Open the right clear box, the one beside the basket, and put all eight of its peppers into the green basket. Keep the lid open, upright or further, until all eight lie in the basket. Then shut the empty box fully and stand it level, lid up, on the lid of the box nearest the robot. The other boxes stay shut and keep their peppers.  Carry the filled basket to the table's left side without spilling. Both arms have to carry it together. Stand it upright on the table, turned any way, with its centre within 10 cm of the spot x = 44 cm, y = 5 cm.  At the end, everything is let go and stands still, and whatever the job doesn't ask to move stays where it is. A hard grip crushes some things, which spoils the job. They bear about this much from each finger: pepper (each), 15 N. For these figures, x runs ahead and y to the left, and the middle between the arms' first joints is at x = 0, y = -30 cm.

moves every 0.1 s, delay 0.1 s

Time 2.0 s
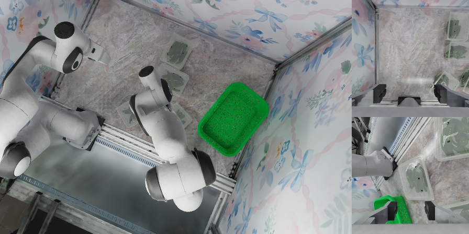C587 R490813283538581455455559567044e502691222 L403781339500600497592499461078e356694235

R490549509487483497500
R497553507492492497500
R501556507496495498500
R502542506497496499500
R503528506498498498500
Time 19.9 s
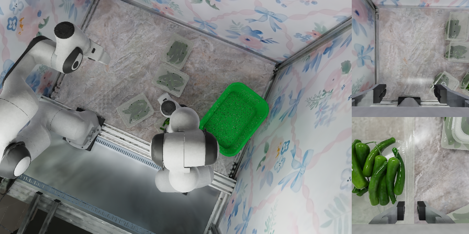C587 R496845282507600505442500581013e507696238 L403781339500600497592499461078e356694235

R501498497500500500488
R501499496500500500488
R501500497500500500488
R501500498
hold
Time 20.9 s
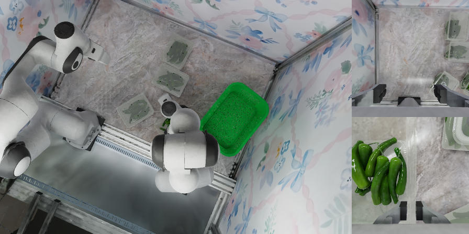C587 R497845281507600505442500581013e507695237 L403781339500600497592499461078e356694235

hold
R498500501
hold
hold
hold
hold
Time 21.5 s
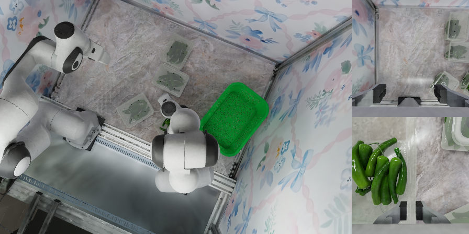C587 R497845281507600505442500581013e507695237 L403781339500600497592499461078e356694235

R504492501500504500490
R509484501499508500490
R520485499499519500490
R531488496499526500490
R539492491499532500490
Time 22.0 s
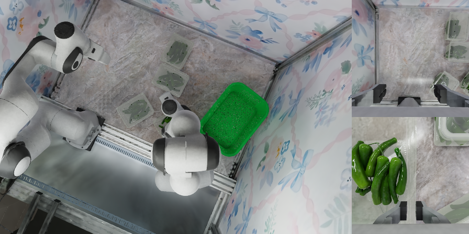C587 R500842283507600505454499589013e509694234 L403781339500600497592499461078e356694235

R541497489499536500490
R538501488498535500490
R534504489498534500490
R523510491498524500490
R514514493498514500490
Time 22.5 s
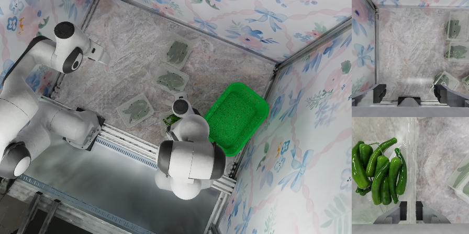C587 R513841281509600502493498600013e512692230 L403781339500600497592499461078e356694235

R506515495498507500490
R502515496498502500490
R499514498
R499513499
R500512500
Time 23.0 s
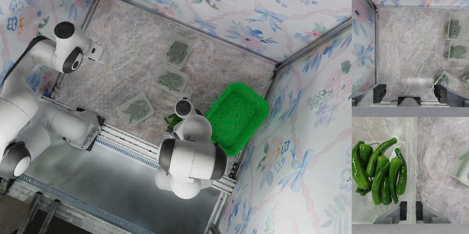C587 R514842279509600502498498600013e513693231 L403781339500600497592499461078e356694235

R501512500
R501511500498500500524
R501509501498500500524
R501507503499500500523
R501503503
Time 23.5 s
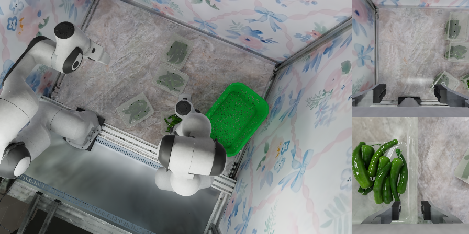C587 R514845279509600500498500600037e513694234 L403781339500600497592499461078e356694235

R500501502
hold
R499497500
R489496499500500497500
R480496499499500495500
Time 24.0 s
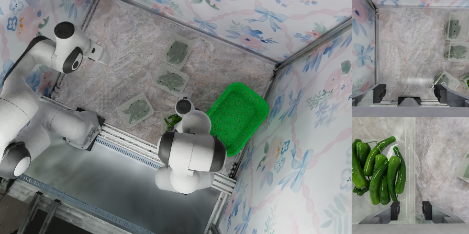C587 R514845280509600500498500600036e511695236 L403781339500600497592499461078e356694235

R470495499499500491500
R465494499498499489500
R464492500499499488500
R465491501499499488500
R467490500499499486500
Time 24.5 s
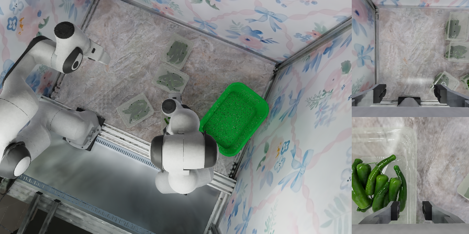C587 R501846279519598498498503600036e505695236 L403781339500600497592499461078e356694235

R470490500499499485500
R478490500498499480500
R484491500498499476500
R489493499497500472500
R490496499496500471500
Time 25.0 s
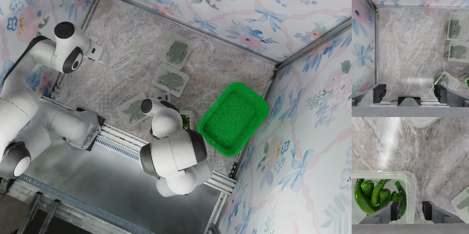C587 R492844279544590498496505600036e496696236 L403781339500600497592499461078e356694235

R490500499495500470500
R490504498494501470500
R493506498495502479500e476519524
R495506497496503487500e486514519
R500505497496504494500
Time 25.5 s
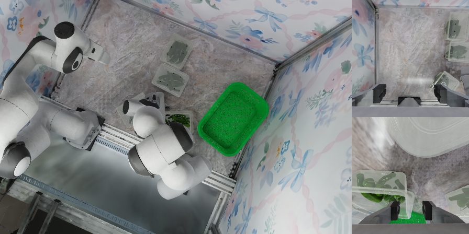C587 R488844280569572498495508600036e487699239 L403781339500600497592499461078e356694235

R505500497496504497500
R506496497497504499500
R505494497497504499500
R502495496498503499500
R500495497
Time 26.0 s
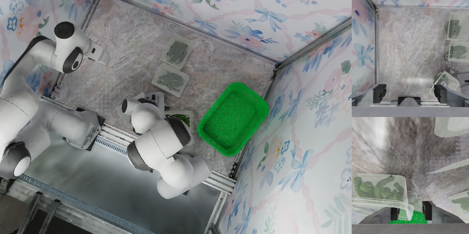C587 R489845279571570495499509600036e486702242 L403781339500600497592499461078e356694235

R499496498
R499496499
R500497499
R501497500
R501497500
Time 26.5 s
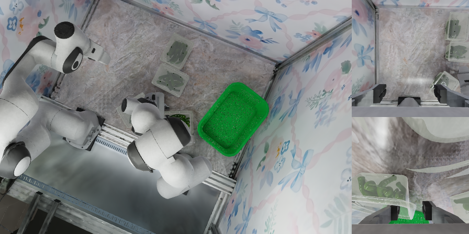C587 R489845279571570493499511599036e486702242 L403781339500600497592499461078e356694235

R501497500
R501497500
R501498499
R501499498
R501500498
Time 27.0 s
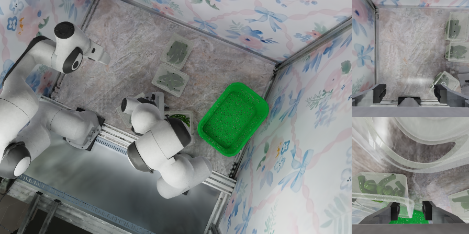C587 R489844279571570494499510599036e487701242 L403781339500600497592499461078e356694235

R502501497
R502501497
R501500498
R501500499
hold
hold
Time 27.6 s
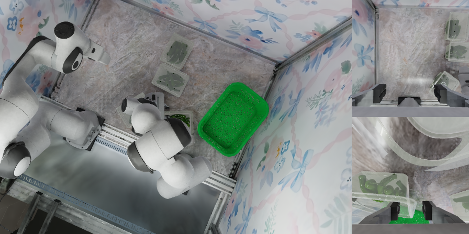C587 R489844279571570494499510599036e487701241 L403781339500600497592499461078e356694235

hold
R497500495500499501500
R495501490500498501500
R495501490
R494501492
R494500495
R495500498
R495501499
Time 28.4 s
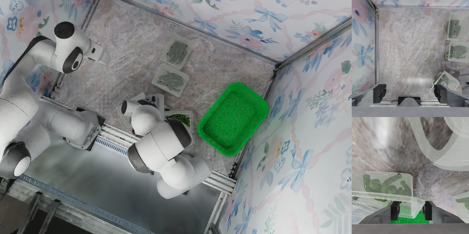C587 R489844277571570494497511599036e487700240 L403781339500600497592499461078e356694235

R495501499
R496501498
R497501498
R498501499
hold
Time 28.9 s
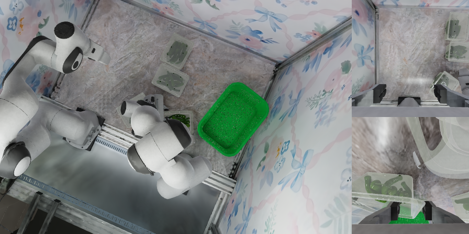C587 R488844276571570495496511599036e487700240 L403781339500600497592499461078e356694235

hold
hold
R500501500500500500464
R500501500500500500464
R500501500500500500480
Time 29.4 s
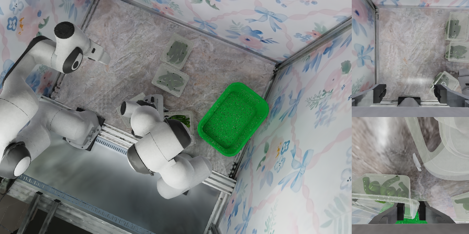C587 R488844276571571495497511599013e487700240 L403781339500600497592499461078e356694235

R500500500500500500488
R500500500500500500488
R500500500500500500488
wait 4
R501485500
R502470501
R507452504498498506490
R513438507495495513490
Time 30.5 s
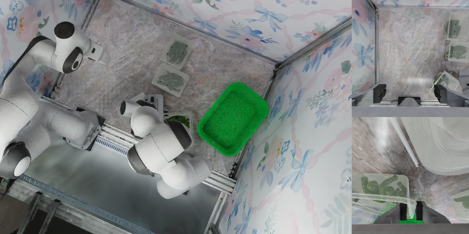C587 R487839277569572494497511599013e492696232 L403781339500600497592499461078e356694235

R520428509493492519490
R526424510493492523490
R530426508493491525490
R532431506493491526490
R538445499491485524490
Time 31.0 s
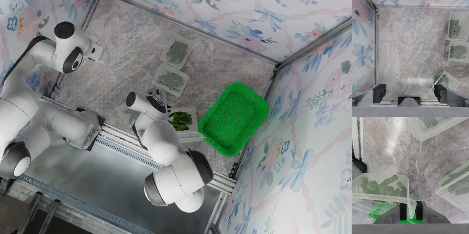C587 R494816281550586491486518597013e506689211 L403781339500600497592499461078e356694235

R544457495489480523490
R550467489486476522490
R553473486485474521490
R554475485485473521490
R554475485485473521490
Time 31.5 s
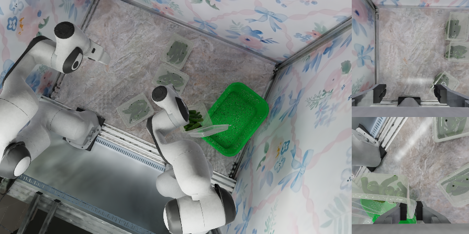C587 R511803280528595487455525585013e520690189 L403781339500600497592499461078e356694235

R555480481487473519490
R556485478489474516490
R559491474491475513490
R562496470493475510490
R565500467494474507490
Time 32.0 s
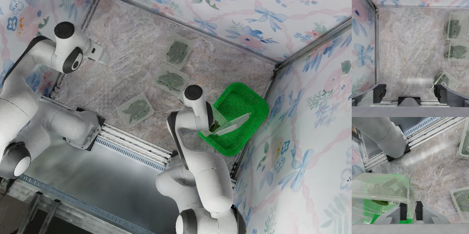C587 R530799272512597478426523563013e528694177 L403781339500600497592499461078e356694235

R566502465494474507490
R557507465494476507490
R550510467494478507490
R531520472492483507490
R515528476490488507490
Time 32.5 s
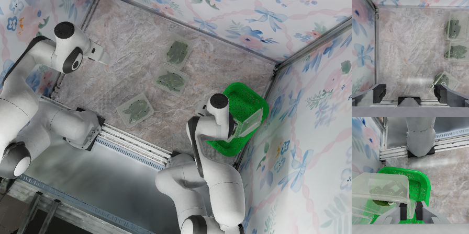C587 R549803261506596474410517540013e531697170 L403781339500600497592499461078e356694235

R504535479488491507490
R500540481487492507490
R500544484486493506490
R502545486485494506490
R505534491484494502490
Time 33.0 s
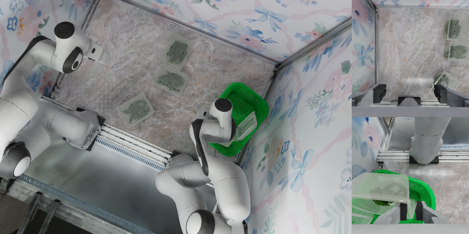C587 R544815254496593465405508532013e533696176 L403781339500600497592499461078e356694235

R509522497483493498490
R512511502483491494490
R515503507483491492490
R516499509483491491490
R516496509482490491490
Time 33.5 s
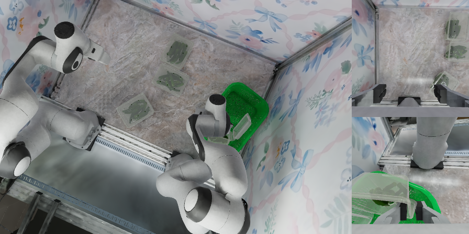C587 R542821252501587450404514523013e531691193 L403781339500600497592499461078e356694235

R515496511482491492490
R515496512482492493490
R516496515482494495490
R517496518481495497490
R519497520481496498490
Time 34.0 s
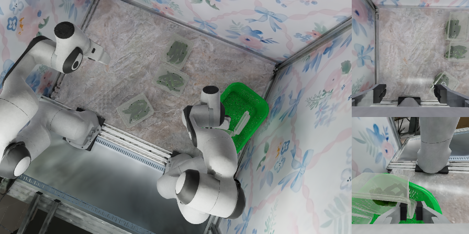C587 R542820254507578438403520514013e524690208 L403781339500600497592499461078e356694235

R519497522481496498490
R520498522481497498490
R519499522481497499490
R519500522481498500490
R518501522481498500490
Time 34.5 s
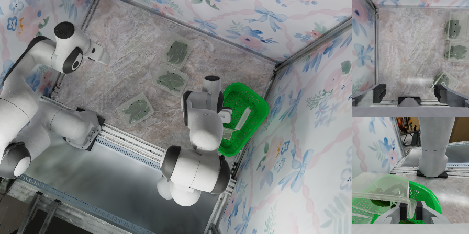C587 R544819260505567426402519510013e513692227 L403781339500600497592499461078e356694235

R518502522482498500490
R518503522482498501490
R516503521482499501490
R515504521482499502490
R512503521482496499490
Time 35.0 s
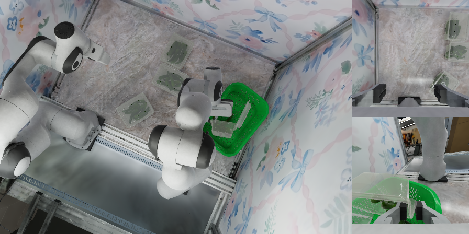C587 R546818265505553415402519506013e503699243 L403781339500600497592499461078e356694235

R508503521482493497490
R504502521482491496490
R501501520482490495490e482531536
R502499521482490495490e484532534
R505497521481490495490
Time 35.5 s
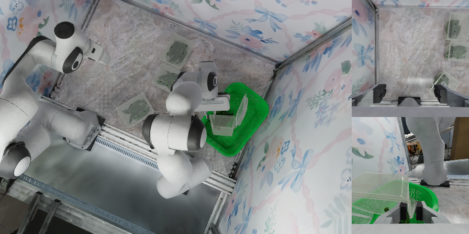C587 R543819269513538408402522495013e497706253 L403781339500600497592499461078e356694235

R509495522480490495490
R512495523479490495490
R514497519484492496490
R515500515488494497490e497524523
R516500511492496498490e501518517
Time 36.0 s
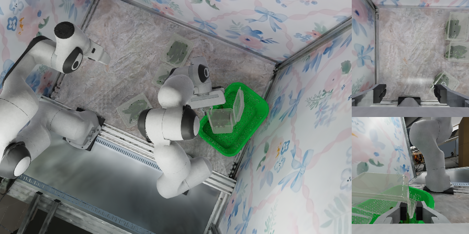C587 R541818274521523405404524485013e493713259 L403781339500600497592499461078e356694235

R516498509493497499490
R515497509495497499490
R514496509495497499490
R511499508496497499490
R507501505497498499490
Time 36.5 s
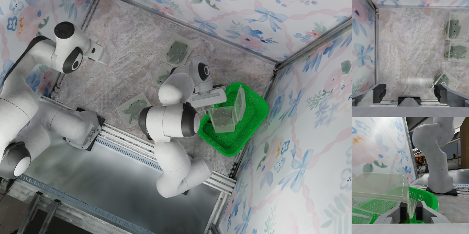C587 R544817275523519405404523482013e493715261 L403781339500600497592499461078e356694235

R503503503
R501502501
hold
hold
R499497499
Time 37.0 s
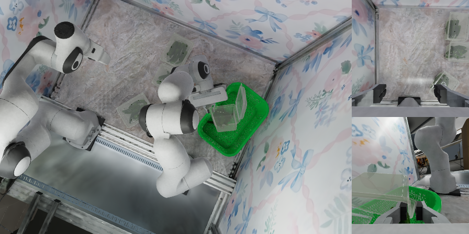C587 R545818276524516404405524480013e493718264 L403781339500600497592499461078e356694235

R499497499
R499497499
R499497499
R499497499
R499497499
R499497499
R499485499 L504501497499506500460
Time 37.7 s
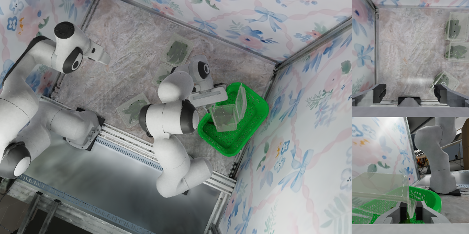C587 R545818276524516404405524480013e493717263 L403781339500600497592499461078e356694235

R499472499 L507502493499512499460
R499464501503502500490 L510503490498517499460
R499460502506503500490 L512504487498519499460
R498463507516509498490e523463465 L513504486498520499482
R498467511526514496490e529458457 L513504486498520498500
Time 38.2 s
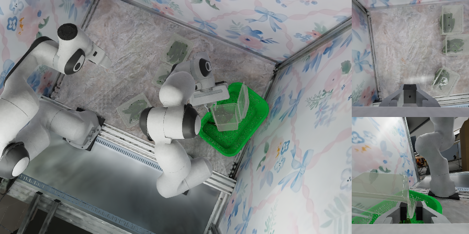C587 R545807278522520404405525484013e496710257 L406782336499600496584498446000e355694236

R498471514533519494490 L512504486497520498500
R497474516538523494490 L511503487497521498500
R494477517540525495490 L511503487497521498500
R492480517541526496490 L512503487497521498500
R486486517539526494490 L512504486497520498500
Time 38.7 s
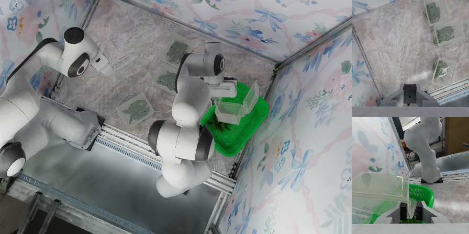C587 R548795286506556418407534516013e506698241 L411783332499600494568496427000e352694238

R481491518537527492490 L512504486497520498500
R473500521530530485490 L512504487497520498500
R466507524525533480490 L512504487497521498500
R461514527520536477490 L512504487497521498500
R458518530518536475490 L512504487497521498500
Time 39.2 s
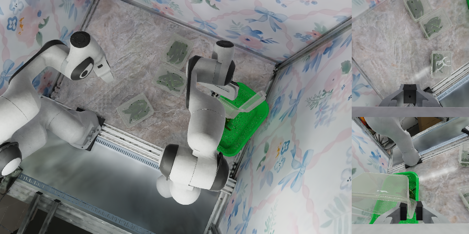C587 R544791295499583445428538558013e514691224 L415784327498600492547494412000e350694239

R458520531517537474490 L512504487497520498500
R460519531517537474490 L512504487496520498500
R462517530517537474490 L512505488496520498500
R466516529517536474490 L512505488496521498500
R469515529516535472490 L512505488496521498500
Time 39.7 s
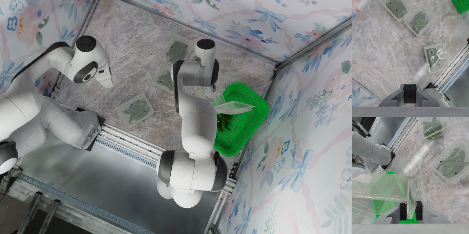C587 R529795309511593464481537591013e512690223 L420785322497599490522491403000e347694242

R471516529516535472490 L513506488496520499500
R471519522513536472490 L513506488496520499500
R471522516510537473490 L513507489496520499500
R471526499501540477490 L514507489496521499500
R471528486495543481490 L514507490496521500500
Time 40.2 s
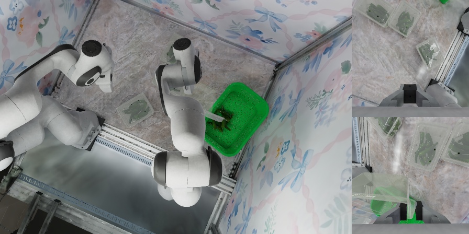C587 R519798314524592470529523593013e508691225 L423786318496599489499489401000e345694244

R471528474490546484490 L514507490496520500500
R468527468488549487490 L514508490496520500500
R466526466488550489490 L515507491496520500500
R464526465488550489490e489508520 L515507491496521499500
R464526464488549489490 L516507492496521499500
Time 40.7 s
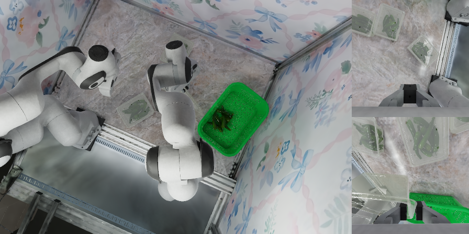C587 R509804301515583447578524558013e503692229 L427788313494599488475487404000e345693247

R463527462488549490490 L516506493496520499500
R464528459487550491490 L517506493496520499500
R465528457487551491490 L518506494496520499500
R466526456487551490490 L518506493496520499500
R466525456487551490490 L518506492497520499500
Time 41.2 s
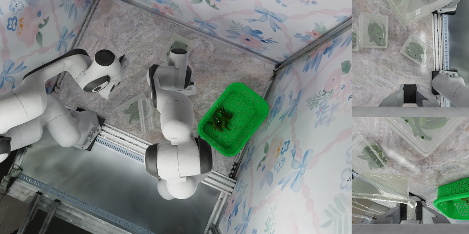C587 R496811286488574434599517501013e503693230 L431790309491599487451484414000e345692251

R468522455491547493490 L517507490497516499500
R470518454495544496490 L516508488498512499500
R472512451499541499490 L514509486498507499500
R472507449501541500490 L513511483498504499500
R472503448502541501490 L511513479
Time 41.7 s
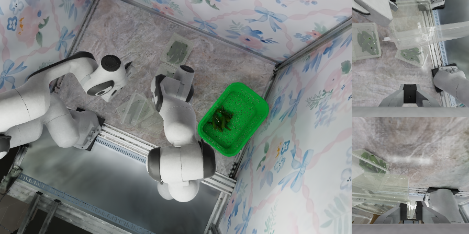C587 R486819272462570439588507454013e507691225 L434791304489599487440483422000e345692253

R472502448502541501490 L510514476
R479500461501531501490 L508512482
R487498474501521501490 L507508488
R493497488500513501490 L507505494
R496499498500510501490 L507503496
